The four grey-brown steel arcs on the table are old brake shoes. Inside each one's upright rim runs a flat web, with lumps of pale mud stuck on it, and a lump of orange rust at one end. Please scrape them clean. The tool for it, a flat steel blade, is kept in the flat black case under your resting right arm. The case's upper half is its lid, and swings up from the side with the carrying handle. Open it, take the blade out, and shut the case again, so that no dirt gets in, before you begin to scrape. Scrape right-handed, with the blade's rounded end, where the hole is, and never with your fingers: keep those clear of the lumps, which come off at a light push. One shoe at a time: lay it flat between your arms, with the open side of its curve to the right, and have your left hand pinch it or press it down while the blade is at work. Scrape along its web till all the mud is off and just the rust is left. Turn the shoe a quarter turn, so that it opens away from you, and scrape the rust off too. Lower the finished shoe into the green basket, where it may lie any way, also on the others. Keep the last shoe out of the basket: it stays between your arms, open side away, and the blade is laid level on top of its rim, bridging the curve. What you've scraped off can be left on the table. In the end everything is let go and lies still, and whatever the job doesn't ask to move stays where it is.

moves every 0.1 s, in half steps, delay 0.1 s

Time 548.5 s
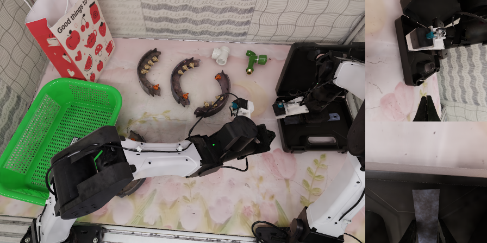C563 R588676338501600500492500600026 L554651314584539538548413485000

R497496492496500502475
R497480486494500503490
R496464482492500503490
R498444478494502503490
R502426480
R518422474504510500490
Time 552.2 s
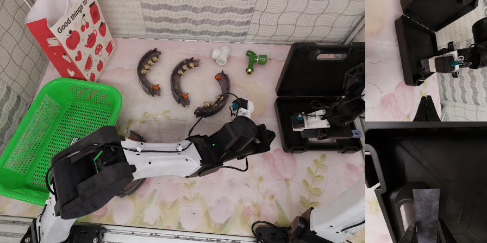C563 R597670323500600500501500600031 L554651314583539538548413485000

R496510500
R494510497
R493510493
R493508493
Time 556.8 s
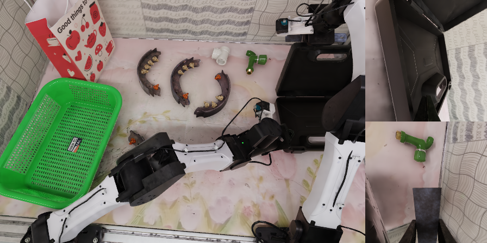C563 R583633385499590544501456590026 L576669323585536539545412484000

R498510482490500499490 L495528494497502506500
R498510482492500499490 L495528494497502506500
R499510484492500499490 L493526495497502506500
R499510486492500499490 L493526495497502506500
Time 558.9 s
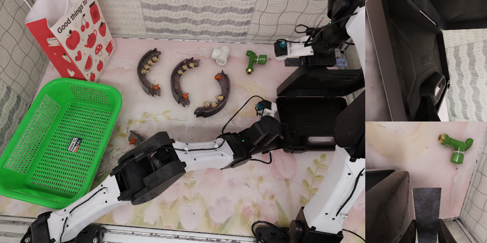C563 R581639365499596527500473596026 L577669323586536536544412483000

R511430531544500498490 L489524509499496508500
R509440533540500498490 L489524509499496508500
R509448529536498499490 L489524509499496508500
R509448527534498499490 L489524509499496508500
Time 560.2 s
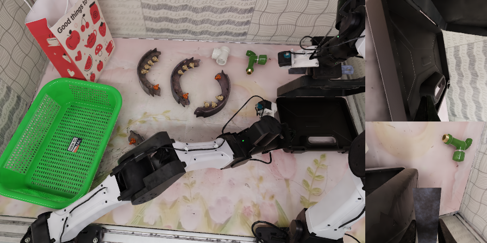C563 R581636358500594535501465594026 L577669323586536536543412483000

R508452537528500499490 L489524509499496508500
R505462534522500498490 L489524509499496508500
R503476528516498499490 L489524509499496508500
R502488522510500499490 L489524509499496508500
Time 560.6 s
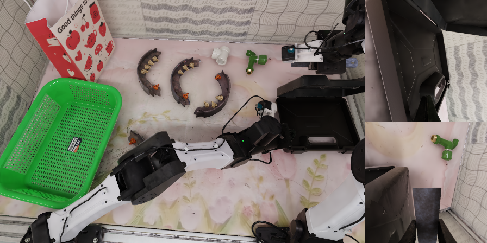C563 R582631360500591542501458591026 L577669323586536536543412483000

R501490516508500499490 L489524509499496508500
R501494510 L489524509499496508500
R501496506 L489524509499496508500
L489524509499496508500
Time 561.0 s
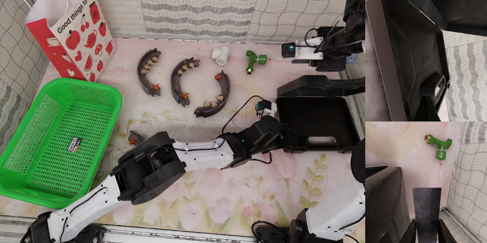C563 R582630362500588547500453588026 L577669323586536536543412483000

L489524509499496508500
L489524509499496508500
L489524509499496508500
L489524509499496508500
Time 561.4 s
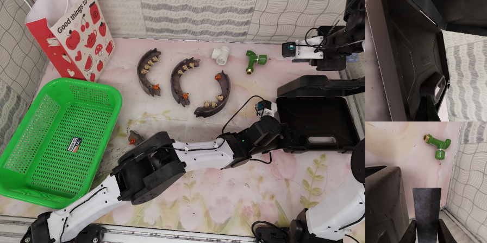C563 R582630363500588547500453588026 L577669323586536536543412483000

L489524509499496508500
L489524509499496508500
R500488504516498499490 L484500501499494510500
R503472508532498499490 L479474494497494510500
R501464484548498500490 L471448487499494508500
R501454464560496498490 L462420483500494504500
R501468446556496499490 L450402483502494500500
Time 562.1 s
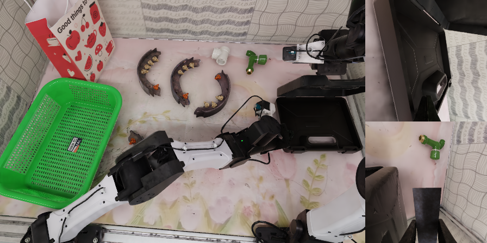C563 R582629360500582557500443582026 L574669322585539535547413484000

R501480444552496497490 L444384479505496493500
R501504448538496498490 L429374474509496489500
R499530444522496498490 L424358477512496483500
R499542446512498499490 L422330479514496477500
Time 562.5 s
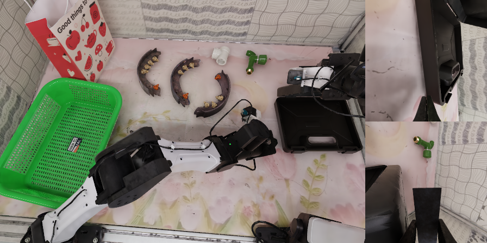C563 R582626348500568573500427568026 L563672317580550533556418489000

R499552446506498499490 L422308485515496470500
R501558448 L408316486512496481500
R501562450504498500490 L394342484506496495500
R500566454502498498490 L360380485492492525500
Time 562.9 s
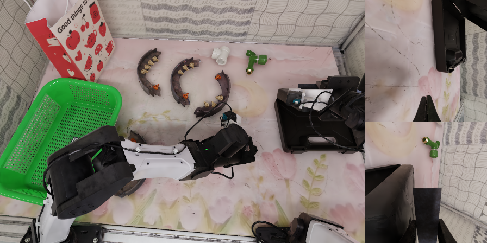C563 R582633338500565576500424565026 L543665308575558531563423491000

R500568456 L332416486483490550500
R500568460498498498490 L314434485476490567514
R501568464494498499490 L302448482471490577507
R499564470492498499490 L308444484471492579508
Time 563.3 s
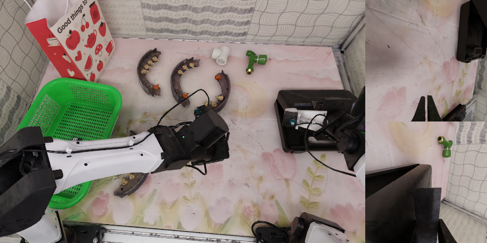C563 R582644330500566575500425566026 L518659305554581524583444502006

R500560474492498499490 L312434487475492577500
R500556478494498499490 L323432496480492570510
R500554480494498499490 L334432505484494566507
R500554482494498499490 L361454519494496547511
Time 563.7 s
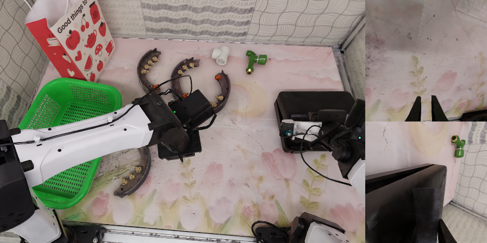C563 R582652326500569572500428569026 L492656304516598508598483513015

R500558480492500501490 L384478529501498532507
R499548484494500501490 L395504520505496516507
R497536486494500503490 L399516511511494505500
R497522492 L435498512516496497500
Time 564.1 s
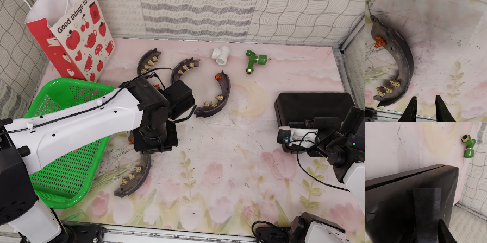C563 R582657323500572570500430572026 L472659304495600498599505516025

R499518494 L482466528525498486500
R499518494 L518450541528500481500
R499518494 L519452536527500483500
R497516494 L515454533525500486500
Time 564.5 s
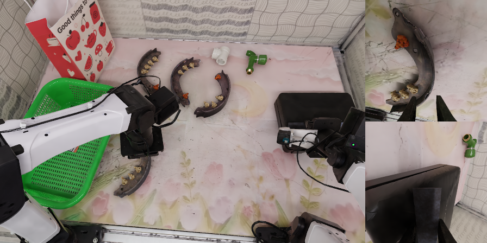C563 R582658323500572570500430572026 L465662303492600496598508517026

R497512494 L515454531525500486500
R498506498 L513456529523498486500
R498506496 L508464521517498490500
R498506496 L505480514510498495500
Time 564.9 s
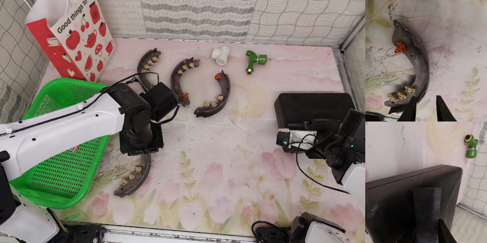C563 R582659323500571570500430571026 L466658306497600503598502517026

R498506496 L503492506
R498506496
R498506496
R498504496
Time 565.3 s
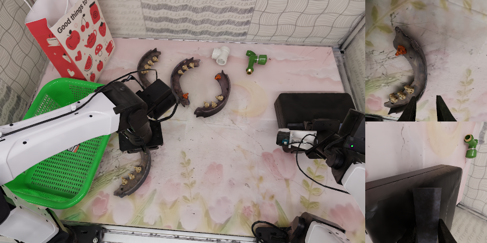C563 R582659323500571570500430571026 L466657307498600507598500518026

R498506496
R498504496
R500504496
R500504496
R500504496
R498504496
R498504496
R500504496
R500504496
R500504496
R498504496
R500504496
R498490476483510508490 L505520491479506494500
R498476456469522515490 L510538483459508488500
R506462451452550525490 L511556489455508488500
R516452456444574527490 L504566498459506490500
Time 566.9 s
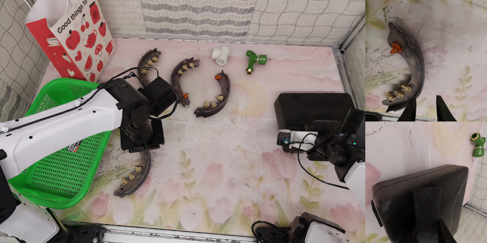C563 R582659319500578562507438578026 L467659307501600498598499517026

R516448472439588532490 L504564498475504494500
R516452474433596532490 L504558502489504495500
R512454483435602536490 L504548500496504496500
R511450491441606536490 L497544492494504499500
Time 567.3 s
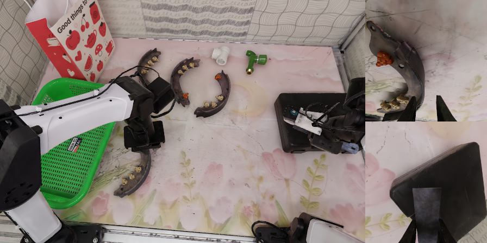C563 R583652317503595532546470583026 L467667308502599487598500518026

R508456503463620532490 L493534489492502501500
R507464513479634528490 L491526487492502501500
R503474510492646523490 L491520487492502501500
R504478518500656520490 L491520487492502501500
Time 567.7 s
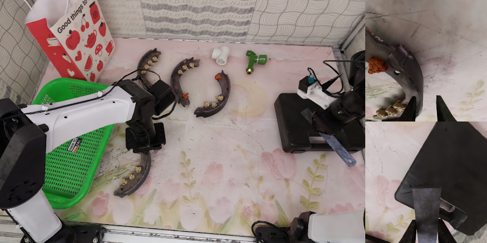C563 R584647319498599511588496548026 L468669308503599487598500517026

R500480520506656520490 L491518489492502501500
R498480524508656519490 L491518489492502501500
R488478539514644525490 L491518489492502501500
R479476550521632530490 L493516489494502501500
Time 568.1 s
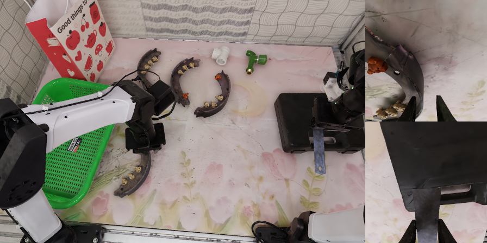C563 R584647318497600509597505477026 L467670307503599486599500517026

R445468579540592544490 L497512492
R415462602561558555490 L500504498
R384448617584524562490
R368430631602506565490
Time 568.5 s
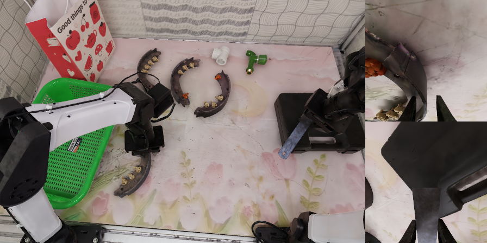C563 R577648322486597518576522439026 L467672306502599483599501516026

R364410635612498564490
R364394639621494565490
R369432605598492557490
R372472570577490549490
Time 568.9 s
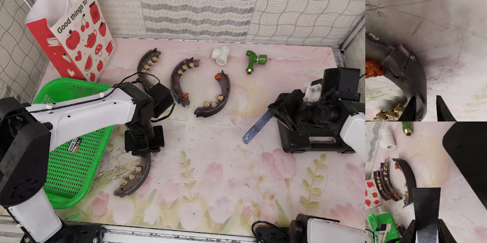C563 R555650333458574554558567454026 L467672306503599483599500516026

R408468551557492535490
R450444551548496522490
R488412565547502512490
R497414558543502506490
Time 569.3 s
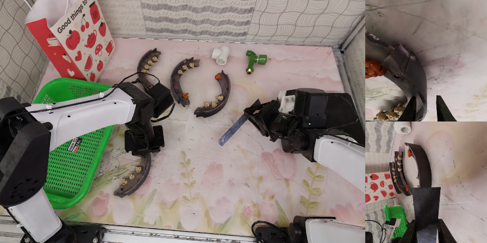C563 R541656335446559560548580465026 L467672306503599483599500516026

R496428545535500505490
R497436536530500503490
R497442532526498504490
R499450528522498502490
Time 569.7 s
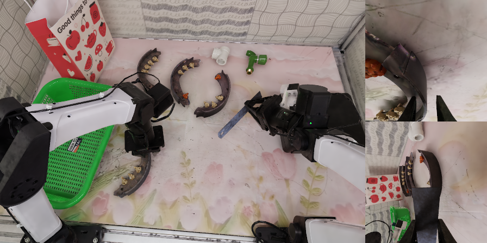C563 R541652338445553565546584471026 L467672306503599483599500516026

R500460522518500500490
R501474514512500499490
R503488506506500499490
hold
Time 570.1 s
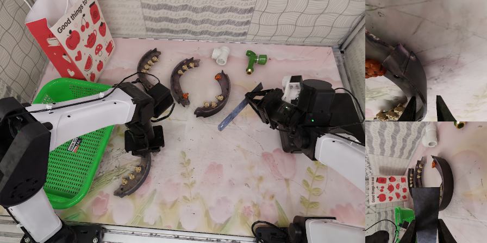C563 R540646341444546569546586479026 L467672306503599483599500516026

hold
R500504498
R500504498
R500504498
R500504498
R500504498
R500504498
R500504498
R500504498
R500504498
R500504498
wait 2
L500500500500500500474
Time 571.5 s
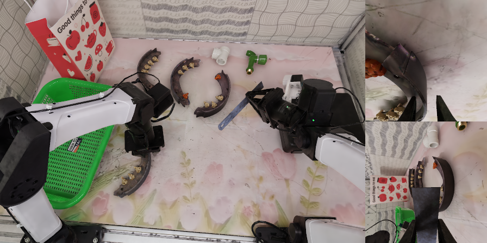C563 R540646341444546569546587479026 L467672306503599483599500516026

R500504498 L500500500500500500474
L495498494496500502490
L493496489494500505500
L488462483493500507500
